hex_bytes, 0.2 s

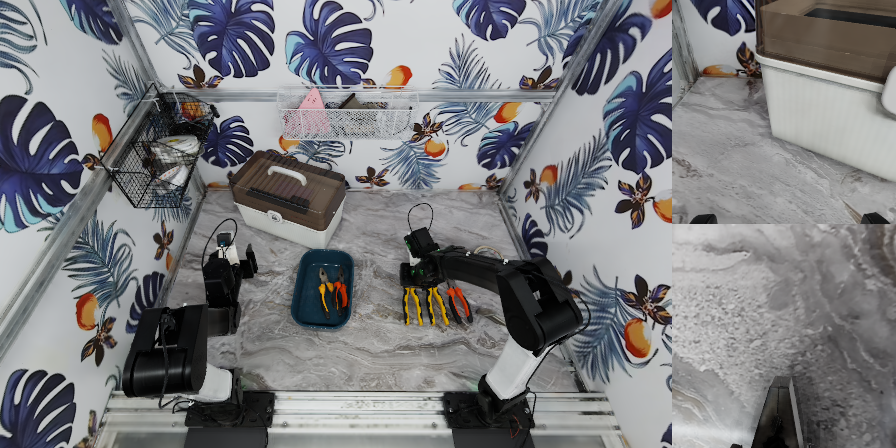R 227 860 475, -10 95 31, 99 11 0, 28. L -275 749 514, -9 23 97, 100 0 9, 63. Camera 882, 0 78 63, 100 -1 0

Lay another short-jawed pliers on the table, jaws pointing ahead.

7F97FF80480080080090C80080080080080080050E
